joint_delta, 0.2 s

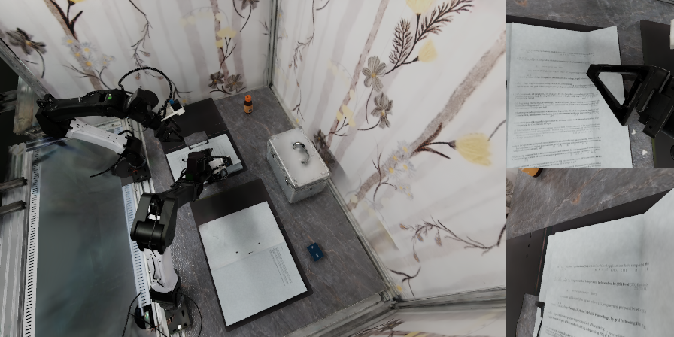R joints 56 116 64 21 8 61, 318 133 75, 59 62 -52, 11 -70 -71, 95. L joints -20 42 48 -52 4 -26, 215 218 208, 63 -28 -72, -6 -94 32, 69. Camera 229 -466 1012, 20 46 -86, 92 -40 0

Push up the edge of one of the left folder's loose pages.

R507504554440501540501 L409468457459468388505
